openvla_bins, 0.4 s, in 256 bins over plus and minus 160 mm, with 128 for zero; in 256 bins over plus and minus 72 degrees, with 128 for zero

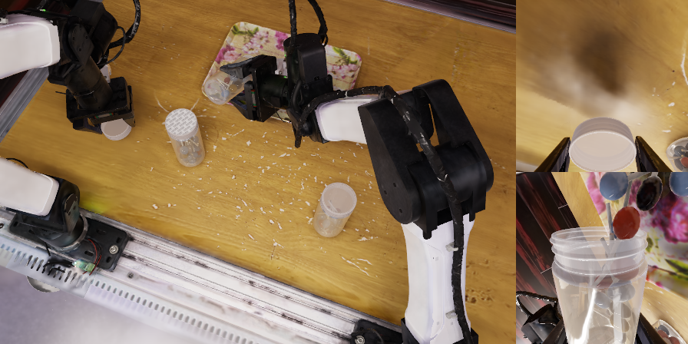R -52 -166 801, -81 -25 53, 12 81 57, 55. L -267 -89 802, 6 42 91, 97 -22 4, 55. Camera 735, 0 -42 -91

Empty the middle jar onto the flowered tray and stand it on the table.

128 126 124 116 124 136 39 127 133 138 128 127 129 39
